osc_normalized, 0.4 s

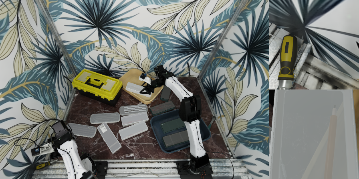R 485 -13 141, 7 78 -62, 97 -20 -15, 66. L 67 508 119, -17 76 -63, 89 39 24, 60. Camera -112 54 883, 63 -1 -78, -1 -100 1

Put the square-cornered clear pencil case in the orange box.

[0.295, -0.121, -0.141, -0.099, 0.016, -0.433, 0.16, 0.000, 0.000, 0.000, 0.000, 0.000, 0.000, -0.24]
